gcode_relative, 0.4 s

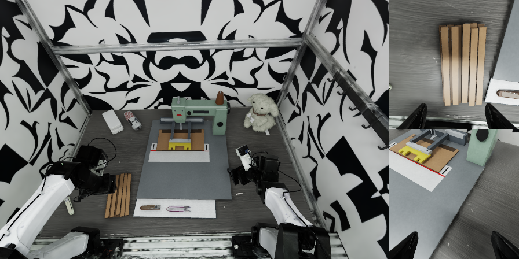R 295 -261 105, 71 39 -59, 48 -88 0, 89. L 194 285 125, 20 0 -98, 9 -100 2, 70. Camera -132 -77 875, 64 0 -77, -2 -100 -2

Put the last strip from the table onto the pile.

T1 G91 G1 X0.0 Y0.0 Z0.0 A0.0 B0.0 C0.0 S89.6
T2 G91 G1 X-4.8 Y-7.3 Z0.0 A0.2 B8.5 C0.0 S89.5
